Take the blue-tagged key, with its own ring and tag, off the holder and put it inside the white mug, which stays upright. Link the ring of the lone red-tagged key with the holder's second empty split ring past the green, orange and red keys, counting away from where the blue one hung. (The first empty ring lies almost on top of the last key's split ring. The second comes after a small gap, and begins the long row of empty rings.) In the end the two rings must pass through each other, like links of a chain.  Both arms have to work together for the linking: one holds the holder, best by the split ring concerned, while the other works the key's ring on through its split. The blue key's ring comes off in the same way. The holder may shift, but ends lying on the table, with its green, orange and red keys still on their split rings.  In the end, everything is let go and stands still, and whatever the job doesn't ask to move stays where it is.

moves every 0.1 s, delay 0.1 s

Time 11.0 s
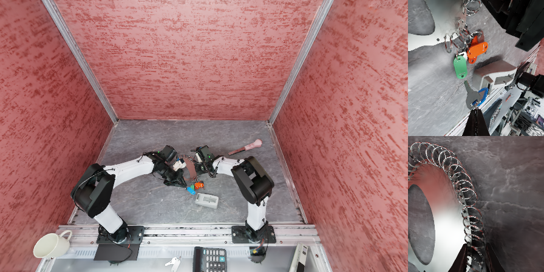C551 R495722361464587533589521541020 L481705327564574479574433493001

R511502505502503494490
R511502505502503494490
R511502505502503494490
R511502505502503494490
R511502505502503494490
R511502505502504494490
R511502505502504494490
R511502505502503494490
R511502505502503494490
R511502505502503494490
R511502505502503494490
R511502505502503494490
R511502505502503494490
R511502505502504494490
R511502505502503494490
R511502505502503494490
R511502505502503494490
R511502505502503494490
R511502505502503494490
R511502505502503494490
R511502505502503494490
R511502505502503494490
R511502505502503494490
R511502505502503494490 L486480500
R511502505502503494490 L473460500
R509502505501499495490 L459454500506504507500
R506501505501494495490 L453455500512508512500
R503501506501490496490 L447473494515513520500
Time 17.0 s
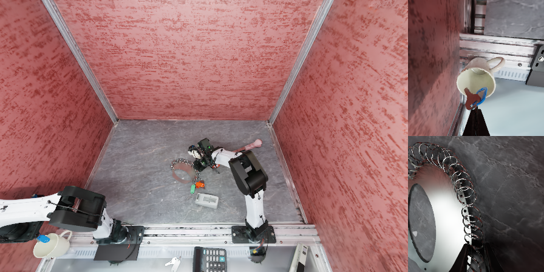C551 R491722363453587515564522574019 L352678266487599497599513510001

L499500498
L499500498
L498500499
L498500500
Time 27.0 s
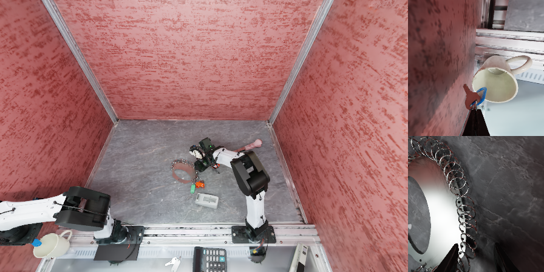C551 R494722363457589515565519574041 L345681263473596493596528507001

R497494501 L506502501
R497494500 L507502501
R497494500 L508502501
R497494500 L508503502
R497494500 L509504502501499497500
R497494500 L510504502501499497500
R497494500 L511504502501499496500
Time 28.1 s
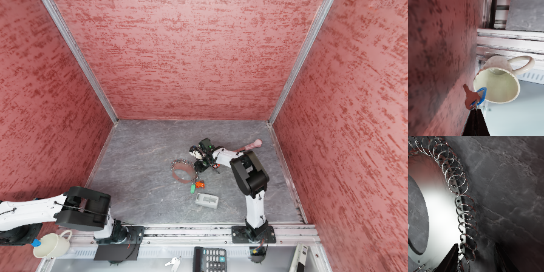C551 R494722363457589514565519574041 L345681263471596493595529507001

R499495501 L516503503501499495500
R499496501 L517503503501499495500
R499498501 L517503503501500494500
L517503503501500494500
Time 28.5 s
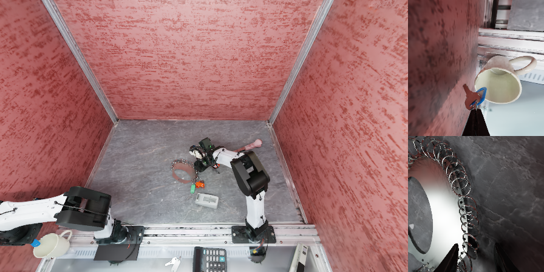C551 R494721363456588515564520574041 L344681263470595493595530507001

L517503503501500494500
L517503503501500494500
L517504503501500494500
L518504503501500493500
L520505503501500492500
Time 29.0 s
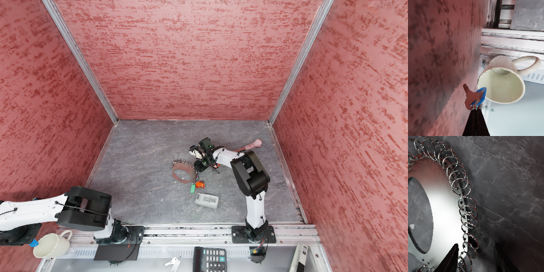C551 R494721363456588515564520574041 L343680263468594492594532507001

L520506503501500492500
L520506503501500492500
L518506503501500492500
L515506502501500493500
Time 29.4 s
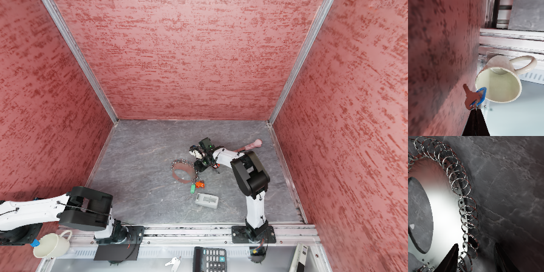C551 R494721363456588515564520574041 L346680263470595493595530507001

L510505502501499495500
L506503501500500497500
L503501501
hold
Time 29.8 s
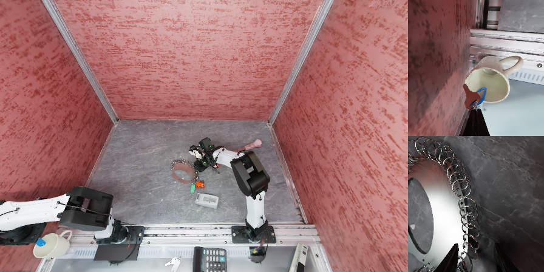C551 R494721363456588515564520574041 L348682264475597493596526508001

hold
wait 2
R506491498 L504502496500500499500
R511480496 L510505492501499497500
R519472494502498500500 L509514492501499497500
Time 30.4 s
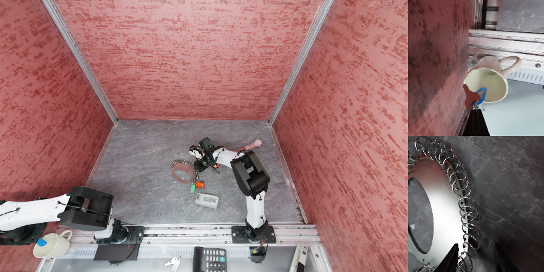C551 R494720363456589515564520574041 L349682263475597493596525508001

R523466493505495501500 L506521494
R531470493512488503500 L501527498
R537480489516481504500 L495526498
R540490485519475503500 L492524498500502504500
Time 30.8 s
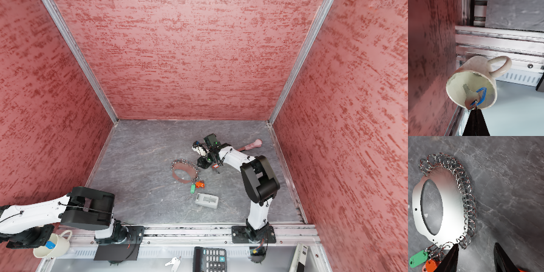C551 R500709363452586520560515578041 L353690262481598494598519510001

R537490490524473504500 L490521497500502505500
R536496492528472504500 L489517498500502505500
R536502492531472503500 L489513498501501505500
R538510492533472502500 L489512498501501504500
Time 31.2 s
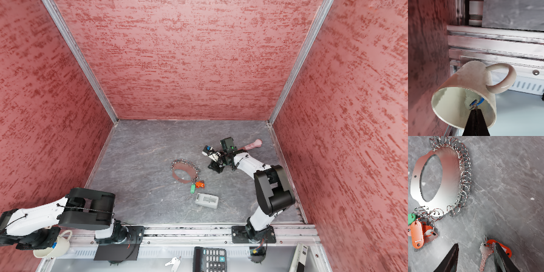C551 R514707360445579526543500590041 L353697262481598493598520509001

R538514493534472502500 L490512498501501503500
R523508497527478502500 L491513499
R507500499519484502500 L492515499
R495495500513489502500 L493511499
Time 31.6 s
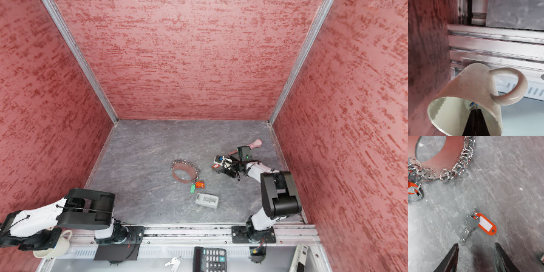C551 R527712359438571534526478594041 L352701262479597493597522509001

R495498496507493502500 L493507499
R497501494503495501500 L493503499
R498503492501496501500 L495502499
R499503493 L496503499
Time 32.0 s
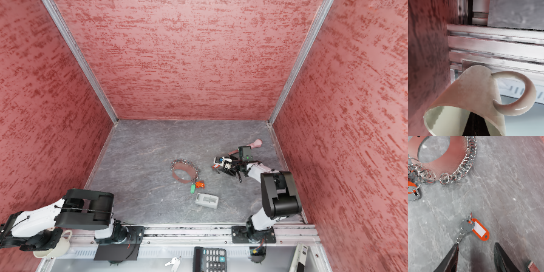C551 R526711360435567536520470593041 L351703261478597493597523509001

R499502495 L497503500
L497502500
L498501501
hold
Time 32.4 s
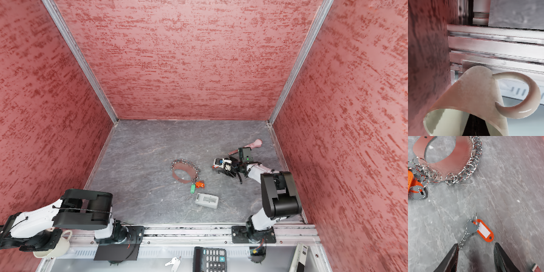C551 R525711358434567534518470594041 L351703261478597494597522509001

hold
hold
hold
R494506503499500500473 L499499500500500501514
R487511507499500500473 L499499499500500501511
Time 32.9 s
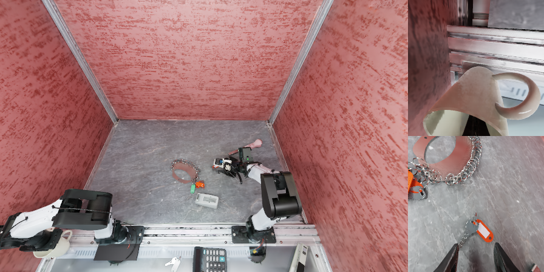C551 R525711358434567534518469594035 L351703261478597494597522509002

R484515509499500500485 L499500499500500501508
R484518510
R489517512 L503487501
R491515514500503499500 L504474502
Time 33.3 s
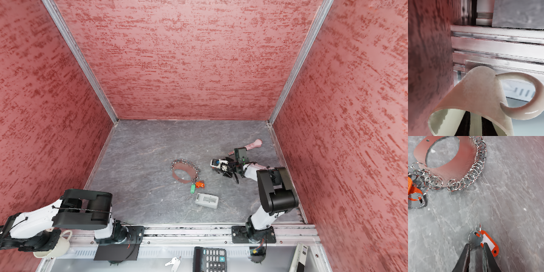C551 R520715359432566532515471594015 L350703261477597494597524509012

R494514513500503498500 L504463502
R496512512500503498500 L503459502
R497509511500503498500 L506465502
R499506511500503498500 L509478503
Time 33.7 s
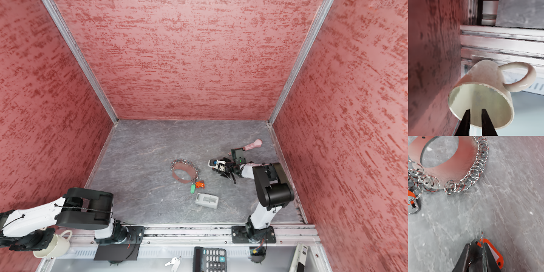C551 R518717360432566531515471594015 L349694261475597494596525508012

R499506510500503498500 L508482503
R500506510500503498500 L507483503
R499506509501503498500 L504480502
R499506509500503498500 L503481501
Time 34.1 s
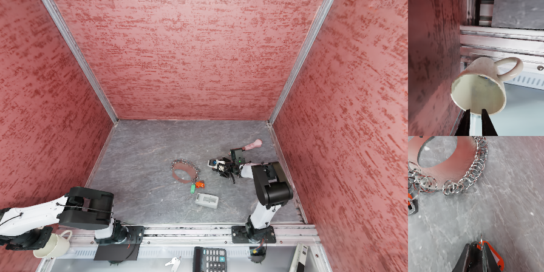C551 R517718360432566532516471594015 L350690261477597495597523509012

R500506508500503497500 L504483501
R501507507499503497500 L504484502
R501507507499503497500 L504484502
R500507507499503498500 L503485502
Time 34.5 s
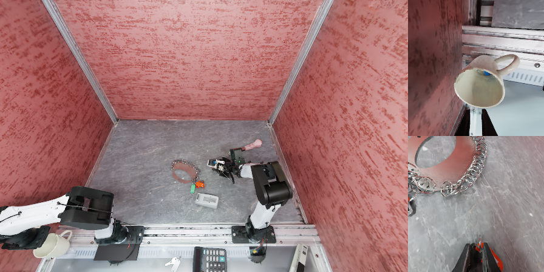C551 R517718361432566532516470594015 L351686261477597495597523509012

R500507507500502498500 L503488501
R500504507 L502490502
R501501507 L502492501
R501501507 L501492501
